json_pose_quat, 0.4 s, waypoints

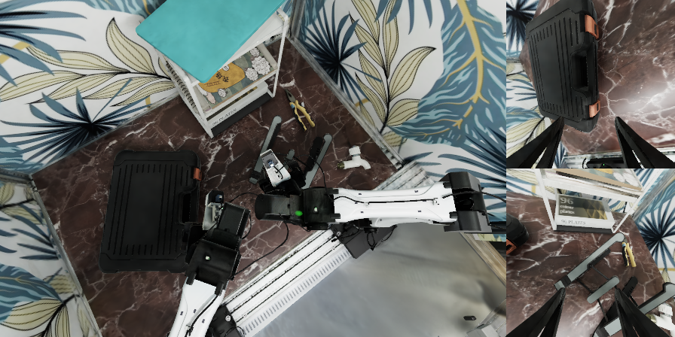R 280 -137 165, 77 -24 -59, -11 -96 25, 70. L 245 126 169, 45 20 -87, -53 -72 -44, 67. Camera 177 24 814, 20 -16 -97, -56 -83 2
{"right": {"position": [0.280, -0.137, 0.165], "rotation": [0.137, 0.892, 0.005, 0.431], "gripper": 0.070}, "left": {"position": [0.245, 0.126, 0.169], "rotation": [0.176, -0.910, 0.327, -0.185], "gripper": 0.067}}

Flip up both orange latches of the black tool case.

{"right": {"position": [0.285, -0.124, 0.169], "rotation": [0.150, 0.837, 0.178, 0.495]}, "left": {"position": [0.241, 0.125, 0.167], "rotation": [0.194, -0.904, 0.330, -0.192], "gripper": 0.069}}
